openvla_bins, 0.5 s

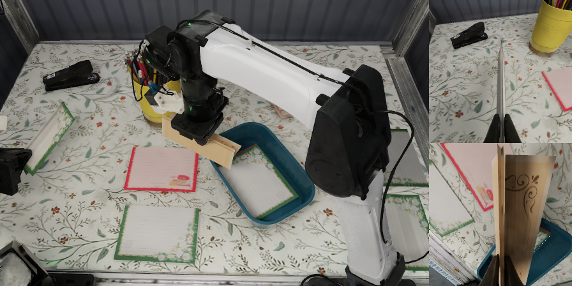R -25 -9 674, 0 56 83, 49 -72 49, 5. L -383 22 678, 25 -39 89, 96 21 -18, 4. Camera 704, -2 -58 -82

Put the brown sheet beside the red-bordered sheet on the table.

89 120 136 135 98 99 1 128 128 128 128 128 128 0
